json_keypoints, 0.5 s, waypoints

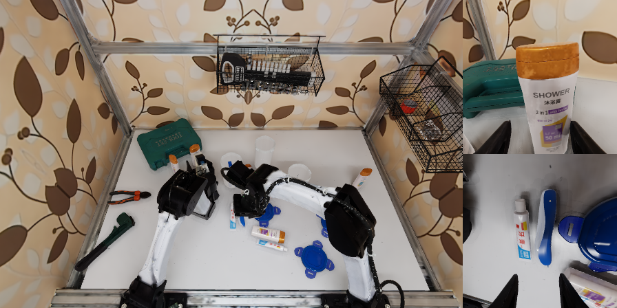R 270 30 61, -1 21 -98, 6 -98 -21, 43. L 525 223 38, 91 42 0, 42 -90 -7, 60. Camera -119 61 887, 63 1 -78, 0 -100 -1
{"right": {"points": [271.6, 4.4, 178.6, 268.4, 60.4, 67.9, 271.9, -1.4, 54.7]}, "left": {"points": [416.1, 172.5, 37.1, 541.8, 186.8, 35.0, 507.9, 259.5, 40.3]}}

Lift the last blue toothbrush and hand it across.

{"right": {"points": [269.1, 4.4, 138.8, 266.9, 58.0, 27.8, 269.8, 2.4, 15.5]}, "left": {"points": [372.3, 163.6, 80.3, 498.1, 155.1, 68.3, 478.9, 231.8, 84.8]}}
